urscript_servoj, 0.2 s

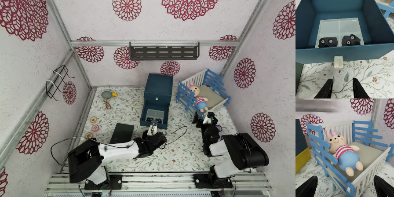R joints 6 90 9 78 15 2, 357 -311 143, 99 -15 -4, -15 -99 -1, 94. L joints -64 87 46 -11 -39 -35, 249 26 106, 77 -17 -61, -25 -97 -4, 33. Camera -116 62 882, 64 -1 -77, -1 -100 0
servoj([0.1002, 1.5744, 0.1638, 1.3590, 0.2634, 0.0349]) # right
rq_move(0) # right
servoj([-1.1226, 1.5201, 0.8019, -0.1856, -0.6768, -0.6142]) # left
rq_move(164) # left

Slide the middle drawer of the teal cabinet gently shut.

servoj([-1.0654, 1.5518, 0.8104, -0.0794, -0.7035, -0.5877]) # left
rq_move(161) # left
